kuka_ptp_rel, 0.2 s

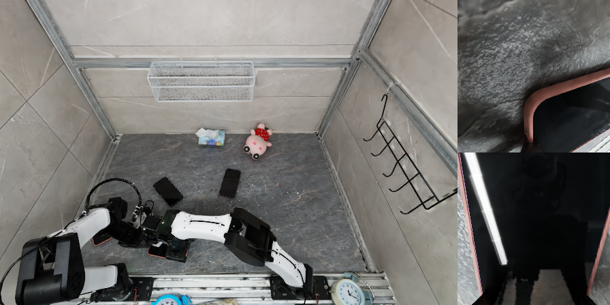R joints 74 129 102 -63 0 -7, 124 112 25, 0 1 -100, 98 -17 -1, 58. L joints 9 76 31 -56 27 23, 144 250 21, -10 -47 -87, -18 -86 48, 1. Camera -117 -57 888, 64 -1 -77, -1 -100 0

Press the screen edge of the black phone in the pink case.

R: PTP_REL {A1 -0.01, A2 0.04, A3 0.77, A4 -0.97, A5 0.23, A6 -0.01}
R: GRIP(57.7)
L: PTP_REL {A1 -0.34, A2 -0.27, A3 -0.03, A4 0.20, A5 -0.09, A6 -0.42}
L: GRIP(13.9)
